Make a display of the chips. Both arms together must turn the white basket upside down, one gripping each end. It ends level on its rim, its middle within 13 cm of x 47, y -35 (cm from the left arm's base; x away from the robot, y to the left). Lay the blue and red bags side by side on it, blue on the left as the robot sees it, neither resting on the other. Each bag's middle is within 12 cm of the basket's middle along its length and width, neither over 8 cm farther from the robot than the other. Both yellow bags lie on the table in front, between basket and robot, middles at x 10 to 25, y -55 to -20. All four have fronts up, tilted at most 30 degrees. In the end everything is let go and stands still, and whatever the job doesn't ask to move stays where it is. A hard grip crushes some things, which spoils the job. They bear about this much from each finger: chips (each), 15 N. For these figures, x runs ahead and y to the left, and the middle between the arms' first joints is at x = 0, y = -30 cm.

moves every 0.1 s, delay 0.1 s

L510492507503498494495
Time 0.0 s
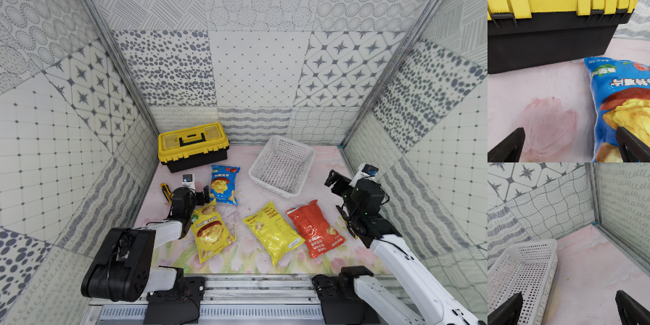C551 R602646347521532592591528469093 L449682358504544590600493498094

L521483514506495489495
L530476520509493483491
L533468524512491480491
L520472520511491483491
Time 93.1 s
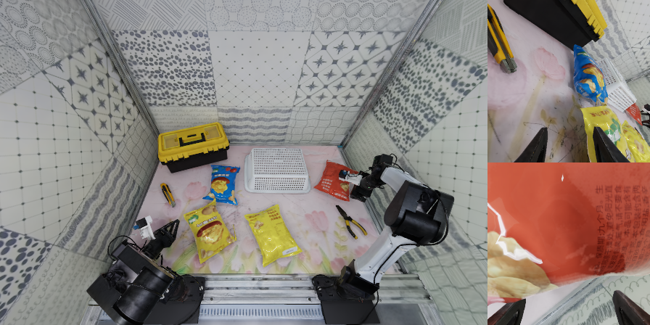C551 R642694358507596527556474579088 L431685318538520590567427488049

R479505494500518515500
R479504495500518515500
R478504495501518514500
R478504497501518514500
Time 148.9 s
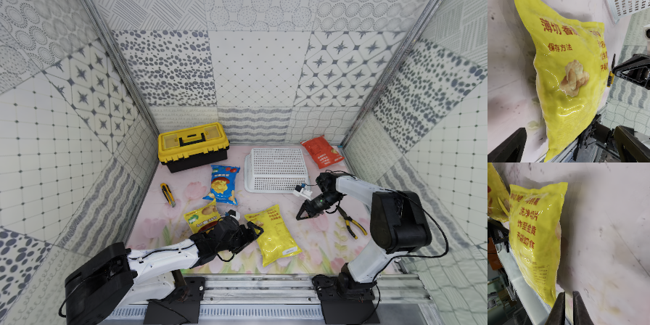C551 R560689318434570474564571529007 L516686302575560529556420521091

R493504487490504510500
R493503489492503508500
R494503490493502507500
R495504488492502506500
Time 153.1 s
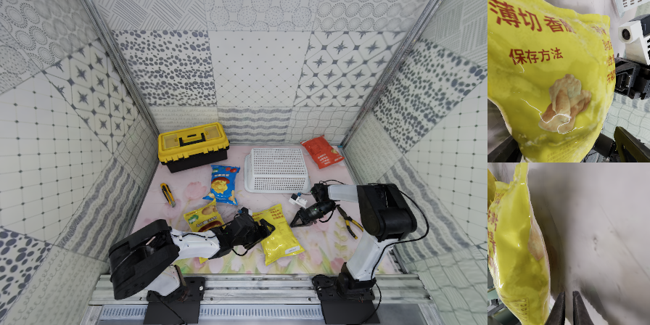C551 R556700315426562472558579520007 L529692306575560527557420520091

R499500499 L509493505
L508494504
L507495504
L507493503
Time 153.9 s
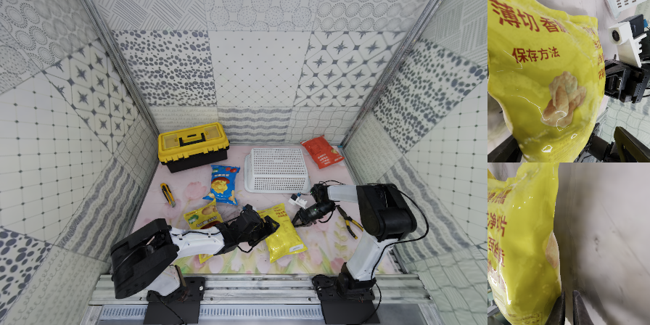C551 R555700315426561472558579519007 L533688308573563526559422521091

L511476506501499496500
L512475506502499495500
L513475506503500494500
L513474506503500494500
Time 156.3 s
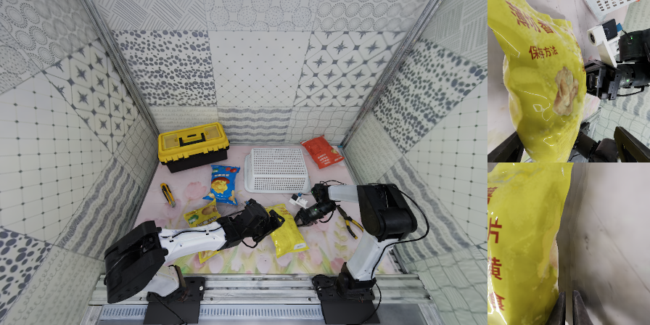C551 R557701315428563472560577520007 L536679310573562527558422522091

R496496498 L504496502
R496496498 L504496502
R495496498 L504496502
R495496498 L503497502
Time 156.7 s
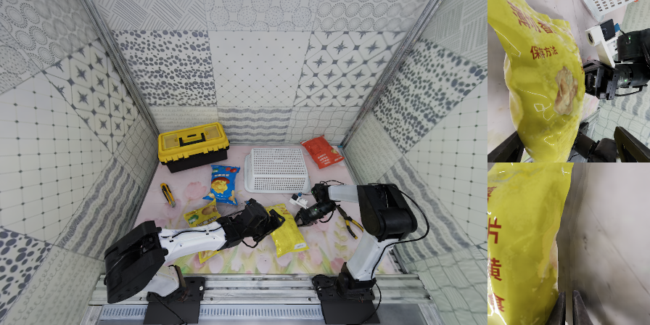C551 R557701315428563473560577520007 L537678310574562528558421522091

R495496498 L503497502
R495496498499501503500 L503497501
R495496498499501503500 L503497501
R495496498499501503500 L503497501
R495496497498501503500 L503498501
R495495496498501503500 L502499501
R495495496498501503500 L502499501
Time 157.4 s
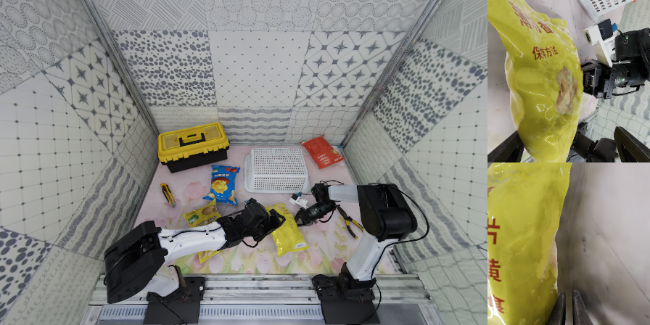C551 R557702316428564473560577521007 L537678310574561528557421521091

R495495496498501503500 L502500501
R495495496498501503500 L502500501
R495495496498501503500 L502500501
R495495495498501503500
R495495495498501503500
R495495495497501503500
R495495495497501503500
R495495495497501503500
R497494495497501503500 L504498501
R498493494496501503500 L506496502
R500491493496501503500 L510493503
R501490492496500503500 L511493503
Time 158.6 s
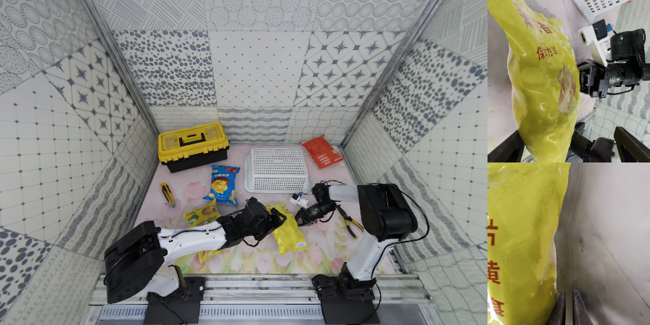C551 R558702317428564474561577520007 L539674311576558529554418520091

R500489491496499504500 L511497502498501503500
R498489492497499504500 L509504501497500505500
R497490493498499504500 L505516499495500509500
R497491498499500504500 L501529498493500513500
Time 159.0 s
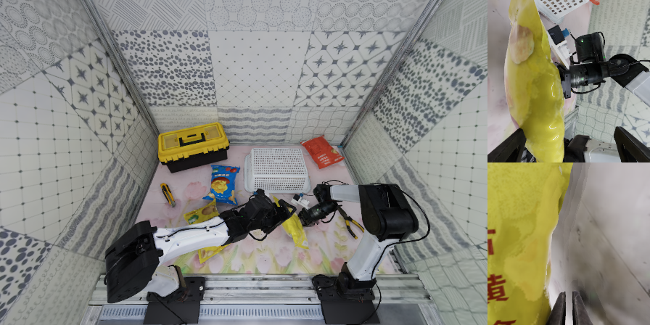C551 R559701315427563472560578518006 L546661314582548531545412515091

R499493500 L498536498491500516500
R500494502 L498539498491500518500
R505495504 L497543497490500519500
R510497507 L498544496490500519500
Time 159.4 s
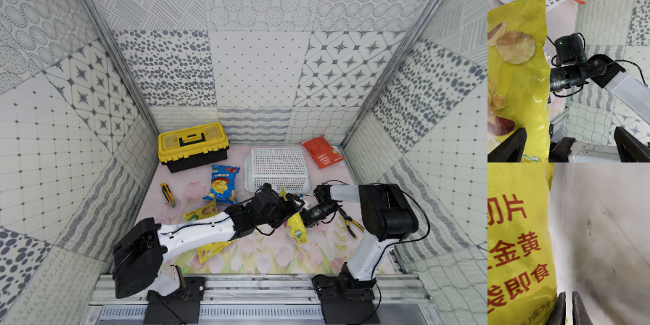C551 R557699313425559470557581516006 L553654317584544531542410513091

R516500510503500499500 L498543497490499519500
R520502511503500498500 L499542498491499518500
R524504510503499498500 L500543499491499518500
R526505509502498497500 L501545500491499519500
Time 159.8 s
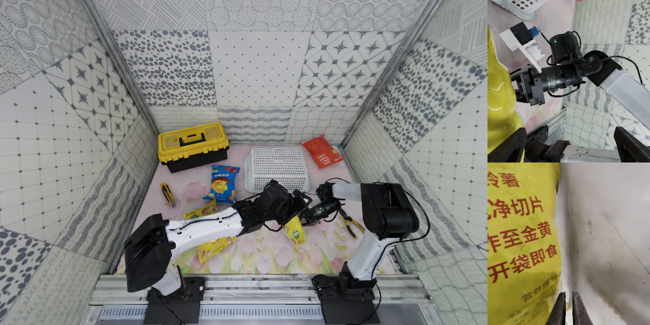C551 R560697315424558471556582516006 L558651318584544531542410513091

R528506509502498496500 L502547500491499519500
R530507508502497495500 L502548500491499519500
R530507506502497495500 L501550500491499519500
R531508504501496495500 L501550501491499519500
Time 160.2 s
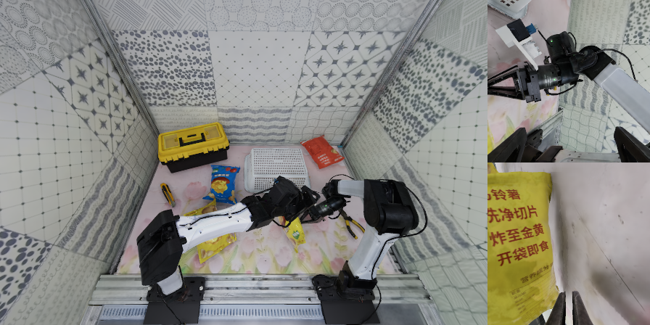C551 R566697319422557473555582516006 L565649320584545530543411513091

R530508503501496495500 L501551501492499519500
R531508503501496495500 L502552501492499518500
R531507503501496494500 L502554500492499518500
R531506503500496494500 L503555501491499519500
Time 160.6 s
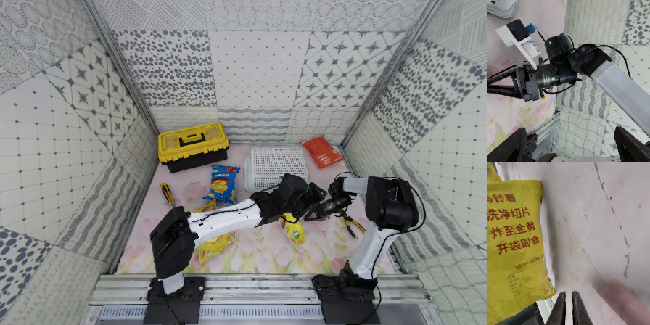C551 R573697322422557475554582516006 L572648322584545530543411513091

R529506502500496494500 L497554500491498519500
R528507501499497494500 L491552498492498518500
R525507499499497494500 L483548495492498519500
R524507498499498494500 L481543494492499518500
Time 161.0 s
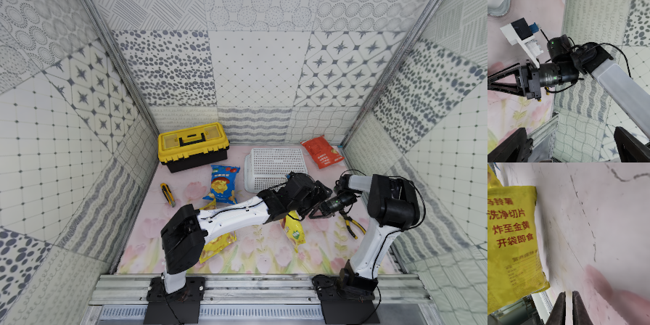C551 R578697324422558475555582517007 L576648324584545530543411514091

R522506498499498494500 L479536493492499518500
R522506499499499494500 L477531493492499517500
R523507500499499493500 L474527492493499517500
R523507500499500493500 L472523491493499516500
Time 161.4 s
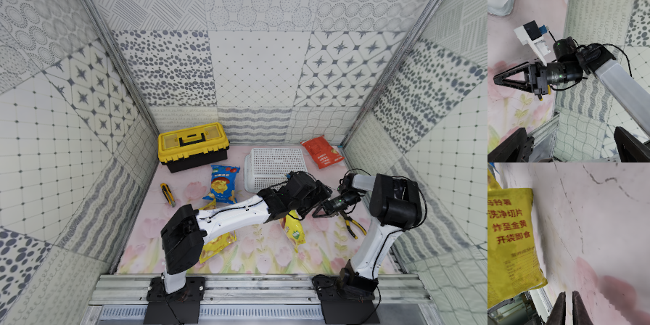C551 R582697325422559477556581516007 L575647323583548530545412515091

R525507500499500493500 L470520491494499515500
R526507500499500493500 L470519491494499514500
R527507501499500493500 L469522491494499515500
R527507500499499493500 L467527490494499515500
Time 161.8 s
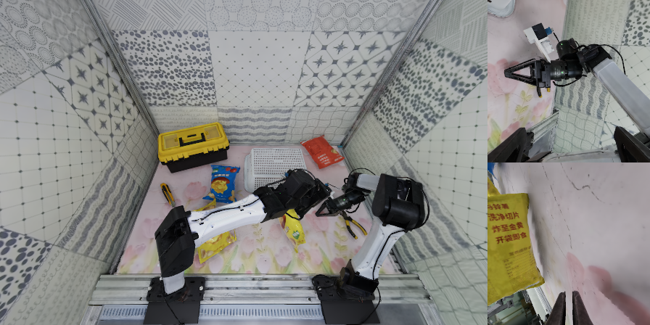C551 R587697327423561480559580515007 L572642322583547530545412515091

R525507499499499494500 L465531489493499516500
R524507499498499494500 L462535489493499517500
R523507498498499494500 L460540488493499518500
R522507498498499493500 L459543488492499518500
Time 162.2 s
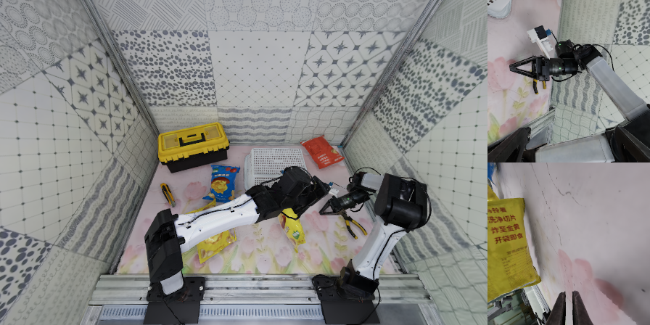C551 R592697329423562482560579514007 L567636320584546530543411514091

R521507497498499493500 L459545487492500518500
R519507497498499494500 L461544488493500518500
R518507497498499494500 L464545490493500517500
R516507496498499494500 L466546491493499517500
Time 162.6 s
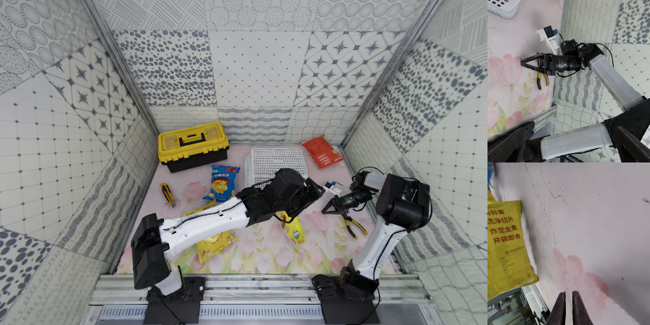C551 R594696330424563484562578513007 L562635317583546530544411515091

R515507496498499494500 L468548492493499518500
R515507496498499494500 L469548493493500517500
R515507496498499494500 L470547493493500517500
R515507497498499494500 L469547493493500517500
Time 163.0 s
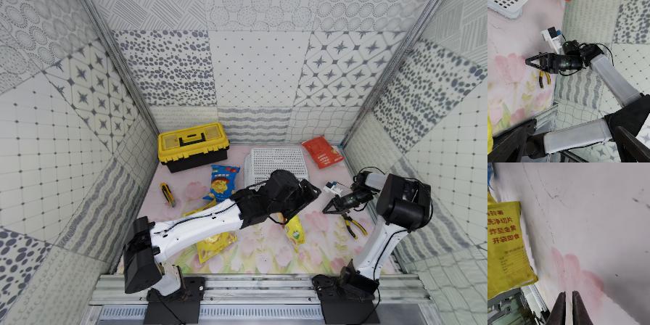C551 R595696330424563484562577513007 L558635316583547531544411515091

R515506497498499494500 L472546492493500517500
R514507497498499494500 L474546493493500517500
R513507496498499494500 L477547494493500517500
R513507495498499495500 L478549494493500517500
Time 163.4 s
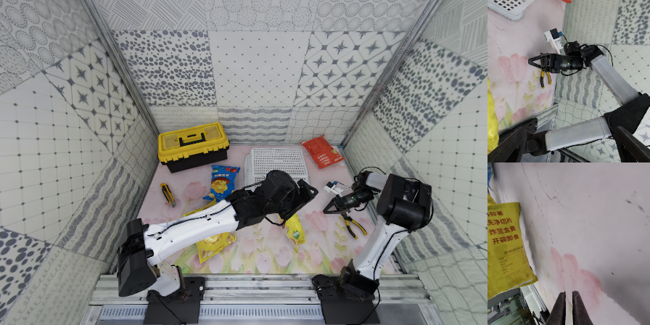C551 R596696330424564485562577513007 L556634316583546531543411515091

R513507495498499495500 L478549494493500518500
R511506496498499495500 L478549494493500517500
R507505498498499496500 L481542495493500516500
R503504499 L484532496495500513500
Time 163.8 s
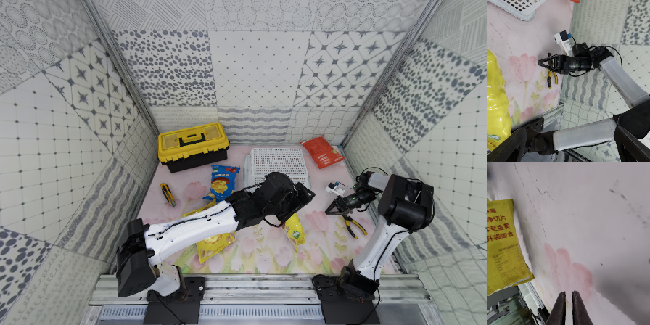C551 R598697329426566484565575512007 L554640315580551530548414517091

R501502500 L489520496496501509500
L492515496497501507500
L495511497498500505500
L497507497498500503500
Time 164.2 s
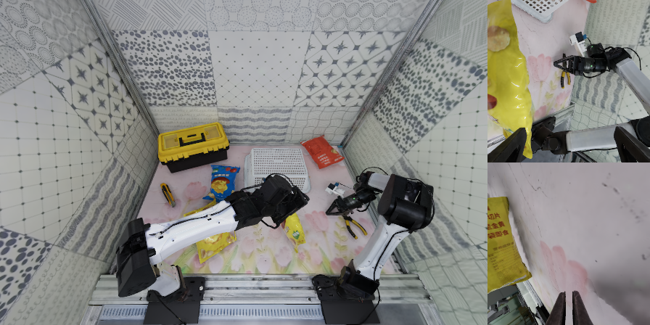C551 R599698328428567482566574511007 L551646315576559528556419519091

L500504499
L501502499
hold
hold
